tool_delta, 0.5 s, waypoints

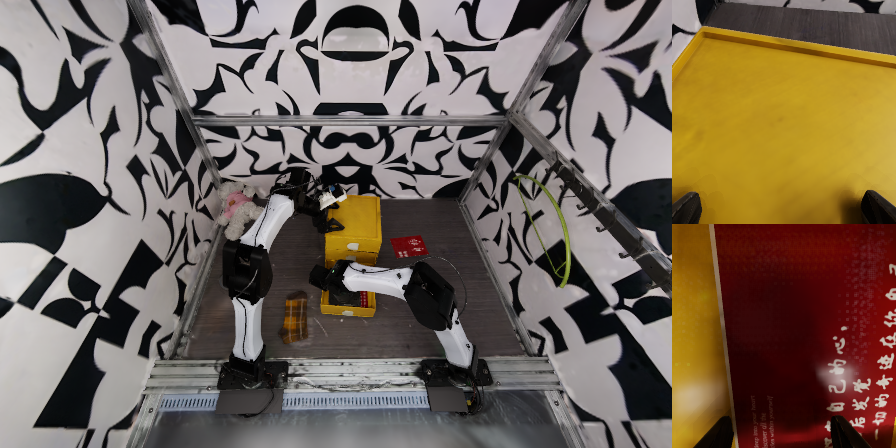R 53 867 358, 17 97 20, 99 -16 -6, 53. L 18 659 566, 81 57 13, 16 1 -99, 90. Camera 894, 1 78 63, 100 -2 0

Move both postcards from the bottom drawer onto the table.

R503506500471499494501 L489495507501497498501
